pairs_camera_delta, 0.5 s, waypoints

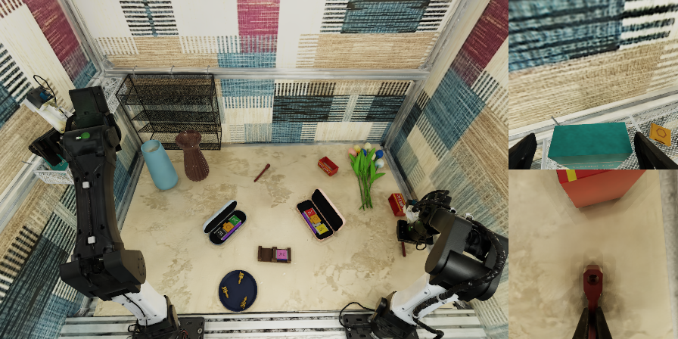R 529 241 906, 8 44 89, 97 16 -16, 7. L -489 -77 613, -94 0 33, 24 -68 69, 90. Camera 875, -1 -63 -77

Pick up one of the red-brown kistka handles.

R: position x=+0 y=+0 z=+0 rotation rx=+0.0 ry=+0.0 rz=+0.1 grip=-7 | L: position x=+35 y=-6 z=-40 rotation rx=+1.3 ry=-1.4 rz=-1.9 grip=+1
